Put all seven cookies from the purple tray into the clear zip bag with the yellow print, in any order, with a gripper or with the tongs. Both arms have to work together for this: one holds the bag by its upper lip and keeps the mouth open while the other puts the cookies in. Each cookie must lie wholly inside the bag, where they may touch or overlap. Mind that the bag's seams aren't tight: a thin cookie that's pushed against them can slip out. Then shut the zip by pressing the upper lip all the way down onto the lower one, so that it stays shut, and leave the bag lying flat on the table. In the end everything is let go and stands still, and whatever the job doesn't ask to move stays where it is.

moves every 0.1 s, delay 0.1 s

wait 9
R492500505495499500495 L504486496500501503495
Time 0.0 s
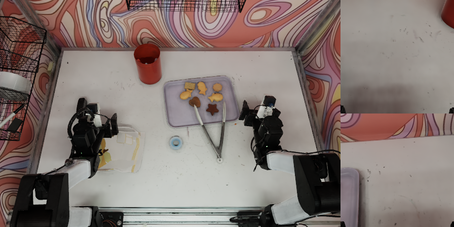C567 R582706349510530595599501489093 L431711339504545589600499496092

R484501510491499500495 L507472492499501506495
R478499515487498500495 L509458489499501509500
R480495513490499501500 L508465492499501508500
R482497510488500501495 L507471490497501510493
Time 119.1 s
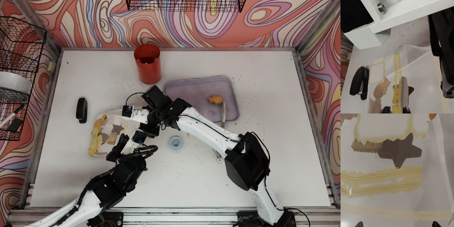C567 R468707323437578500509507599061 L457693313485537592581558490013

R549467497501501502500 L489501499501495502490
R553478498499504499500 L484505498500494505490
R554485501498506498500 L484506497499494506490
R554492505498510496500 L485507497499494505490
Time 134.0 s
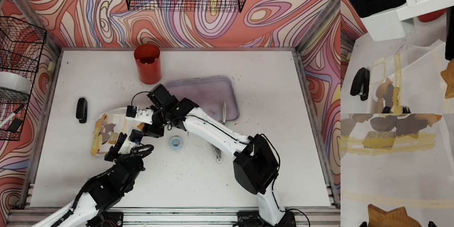C567 R469704321436577498507508599054 L455691312483536592583556494012

R472502506503500504500 L507496500502502496490
R480501504503500503500 L511494501503504493490
R488500504 L507494501503502494490
R492501506 L503495501503500496490
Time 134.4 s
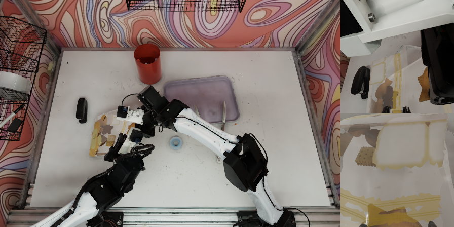C567 R461705321434575498506507600054 L456691312485537592583555492012

R497500507501501501514 L496498500
R498501506501501500514 L494500500501497501490
R499501505501501500509 L493502499500497503490
R499499505 L493505498498498504490
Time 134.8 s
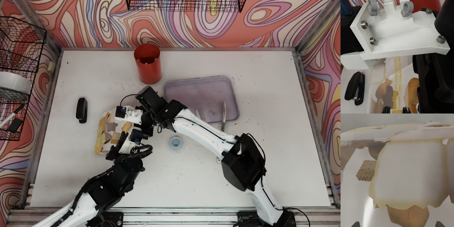C567 R460706322433574499506507600067 L458689313488534593586551492012

R500499505 L493505498498498504490
R500499504 L493505498498498504490
R513491503 L494505498498498504490
R525483501 L496505498498499503490
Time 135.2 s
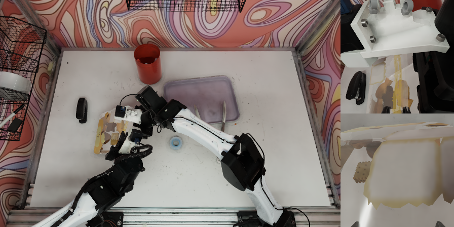C567 R460706322433574499506506600067 L458689313487534593586551493012

R533478498 L496504498498499503490
R544468499500501500495 L496503499
R546463503501502500495 L497501500
R545464505501502500495 L497501500
